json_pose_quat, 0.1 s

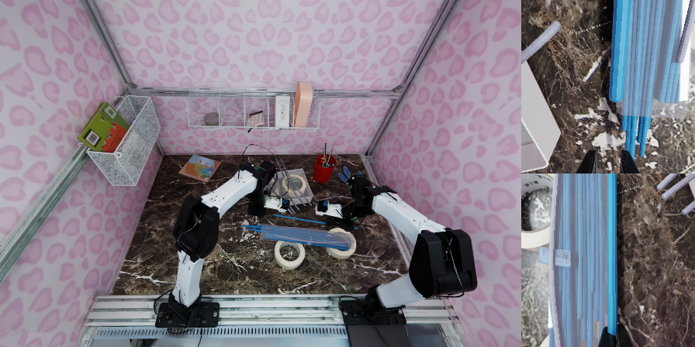R 279 -196 111, 6 49 -87, 99 -15 -1, 2. L 323 62 110, -4 -13 -99, -99 11 3, 18. Camera -104 70 871, 64 -1 -77, -1 -100 0
{"right": {"position": [0.279, -0.196, 0.111], "rotation": [0.171, -0.735, -0.628, -0.190], "gripper": 0.002}, "left": {"position": [0.323, 0.062, 0.110], "rotation": [0.057, 0.665, -0.744, 0.034], "gripper": 0.018}}

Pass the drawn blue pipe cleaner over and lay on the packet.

{"right": {"position": [0.275, -0.194, 0.101], "rotation": [0.168, -0.732, -0.632, -0.193], "gripper": 0.000}, "left": {"position": [0.313, 0.096, 0.109], "rotation": [0.056, 0.649, -0.758, 0.044]}}
